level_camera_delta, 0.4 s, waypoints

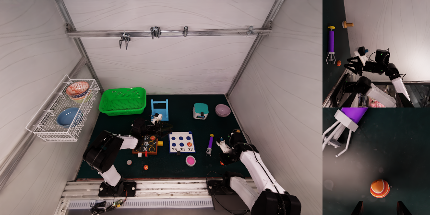R 383 817 277, 4 99 16, 95 -8 29, 41. L 49 664 402, 100 -1 9, -1 -100 0, 45. Camera 874, -1 76 65, 100 1 0

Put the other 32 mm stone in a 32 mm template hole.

R504508498500498500499 L500500500500500500501
